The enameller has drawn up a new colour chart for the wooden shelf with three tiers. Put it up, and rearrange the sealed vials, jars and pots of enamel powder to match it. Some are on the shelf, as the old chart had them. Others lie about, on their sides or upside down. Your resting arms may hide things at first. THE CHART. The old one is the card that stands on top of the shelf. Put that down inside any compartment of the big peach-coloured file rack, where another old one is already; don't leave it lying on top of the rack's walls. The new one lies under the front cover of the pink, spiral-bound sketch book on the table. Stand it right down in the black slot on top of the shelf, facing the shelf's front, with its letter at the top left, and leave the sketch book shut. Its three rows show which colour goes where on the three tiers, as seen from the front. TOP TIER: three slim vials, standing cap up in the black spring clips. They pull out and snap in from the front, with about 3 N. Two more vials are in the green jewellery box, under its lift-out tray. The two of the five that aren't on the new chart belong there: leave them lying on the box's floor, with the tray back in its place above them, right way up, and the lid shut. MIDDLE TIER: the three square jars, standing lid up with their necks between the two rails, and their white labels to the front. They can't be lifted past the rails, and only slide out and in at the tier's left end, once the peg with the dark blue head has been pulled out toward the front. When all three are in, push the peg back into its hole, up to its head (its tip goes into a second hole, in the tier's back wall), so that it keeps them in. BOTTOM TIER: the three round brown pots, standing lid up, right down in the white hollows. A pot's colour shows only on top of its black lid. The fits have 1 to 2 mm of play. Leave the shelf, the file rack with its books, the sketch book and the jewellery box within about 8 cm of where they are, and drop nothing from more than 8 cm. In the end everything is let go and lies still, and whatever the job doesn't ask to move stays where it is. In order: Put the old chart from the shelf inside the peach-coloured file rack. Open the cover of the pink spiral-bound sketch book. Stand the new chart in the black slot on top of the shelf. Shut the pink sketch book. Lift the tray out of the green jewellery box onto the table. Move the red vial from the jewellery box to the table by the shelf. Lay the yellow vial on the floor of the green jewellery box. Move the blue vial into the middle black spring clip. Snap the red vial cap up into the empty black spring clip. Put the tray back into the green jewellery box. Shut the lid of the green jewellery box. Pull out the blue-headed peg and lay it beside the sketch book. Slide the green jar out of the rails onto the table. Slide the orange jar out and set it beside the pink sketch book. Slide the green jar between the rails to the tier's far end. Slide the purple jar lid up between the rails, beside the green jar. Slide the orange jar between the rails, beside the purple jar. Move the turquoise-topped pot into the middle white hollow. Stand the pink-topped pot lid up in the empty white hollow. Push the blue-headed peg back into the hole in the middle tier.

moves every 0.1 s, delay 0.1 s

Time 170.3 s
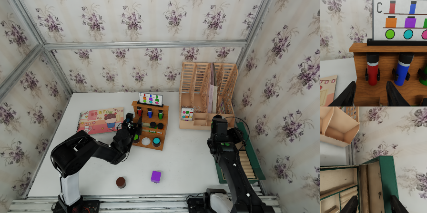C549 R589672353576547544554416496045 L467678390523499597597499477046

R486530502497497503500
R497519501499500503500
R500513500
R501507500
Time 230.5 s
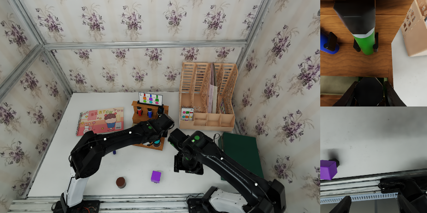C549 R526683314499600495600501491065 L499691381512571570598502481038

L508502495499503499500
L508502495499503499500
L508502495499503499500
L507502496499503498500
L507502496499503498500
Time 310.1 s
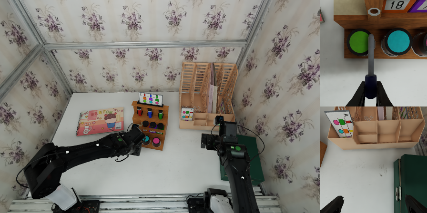C549 R561675349504580560600500493088 L465702355509588546598501479015

L507485514507500496490
L506486512506500497490
L504488509505499498490
L502491506503499499490
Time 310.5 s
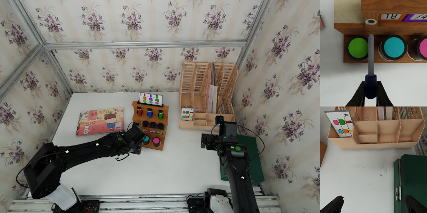C549 R561675349504580560600500493088 L466700357511587548598499479015

L499495503
L498497501
L497498500
L498499500
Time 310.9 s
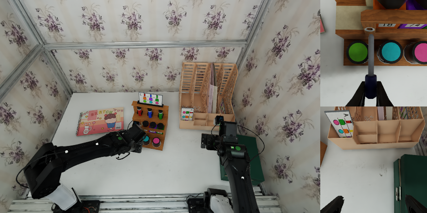C549 R561675349504580560600500493088 L467698358512586550598499479015

hold
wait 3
L500500501
L500500502500501500490
L501501504
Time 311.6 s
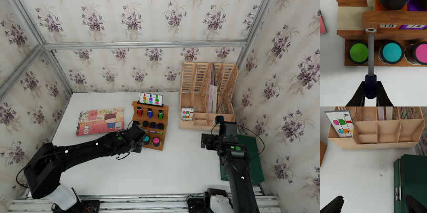C549 R561675349504580560600500493088 L466698359511585551598499480015

L501502504
L503502505
L503503505
L504503506
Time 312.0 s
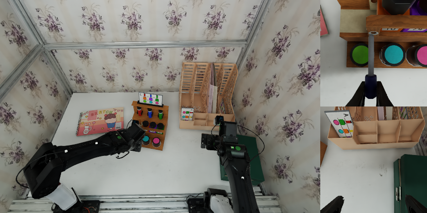C549 R561675349504580560600500493088 L466697360511585551598499480015

L504505505
L505506505
L506507506
L506507507
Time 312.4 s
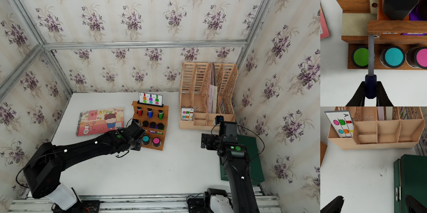C549 R561674349504580560600500493088 L466697361511585551598500480015

L506508509
L506508509
L507507508
L507506508
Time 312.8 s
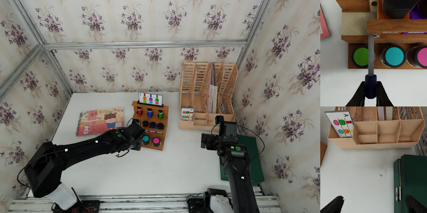C549 R561674349504580560600500493088 L466697361510586550598501479015

L507506508
L506505508
L506501508
L503499506
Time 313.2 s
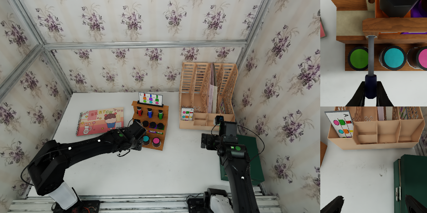C549 R561674350504580560600500493088 L467699363511586550598500478015

L501499498
L499499496
L499499496
L499499496
L499499496
L499499496
L498499497
L498499497
L498499497
L498499497
L499499498
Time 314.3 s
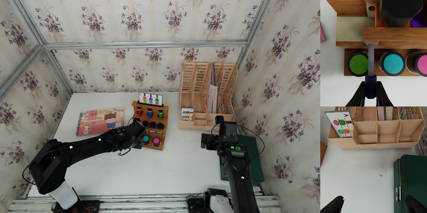C549 R561674350504580560600500493088 L467699364512585551598499479015

L499499498
hold
hold
hold
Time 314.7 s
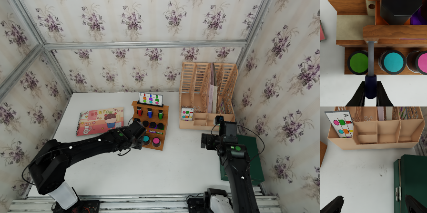C549 R561674350504580560600500493088 L467699363512586550598499479015

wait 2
L501499506
L503499512501501500490
L505499517
L507500521
L508501526
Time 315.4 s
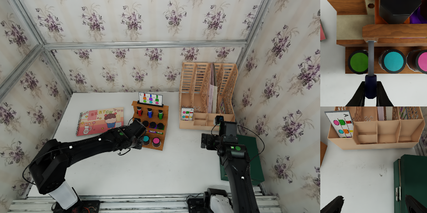C549 R561674350504580560600500493088 L467699364511586549597501478015

L509501527503500497490
L507502524502500498490
L506503521501499499490
L505503519
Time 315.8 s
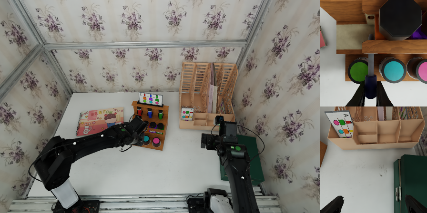C549 R561674350504580560600500493088 L468699368510587549598501478015

L505503518500500498490
L505503516
L505503516
L506502518
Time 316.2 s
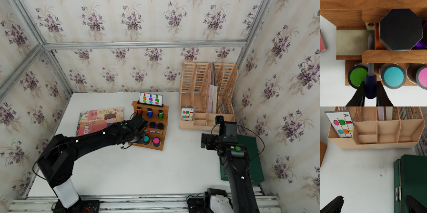C549 R561674350504580560600500493088 L469699370510587548598501478015

L507501520501499497490
L507501518502499497490
L506501515502499497490
L505501513502500497490
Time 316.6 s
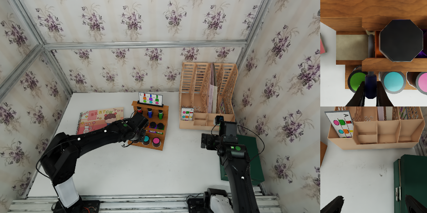C549 R561674350504580560600500493088 L469699372510587548598501478015

L505501513502500497490
L505501513502500497490
L505501513502500497490
L505501511502500497490
L504501508
